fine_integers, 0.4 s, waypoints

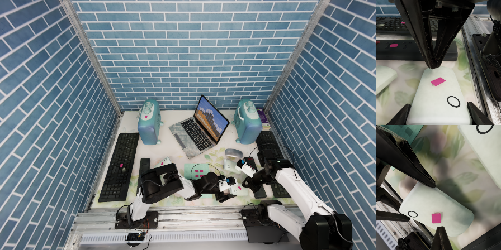R 136 -231 83, 2 43 -90, 67 -68 -30, 0. L 126 -171 55, 7 -92 -39, -100 -7 0, 65. Camera -129 64 884, 64 -1 -77, -2 -100 0
13584,-23121,8342,-25513,-9641,-2476,0,12641,-17059,5494,15656,-14510,10337,6501

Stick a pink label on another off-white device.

13047,-23243,8745,-25402,-9795,-2260,0,12645,-17063,5498,15649,-14515,10347,9340
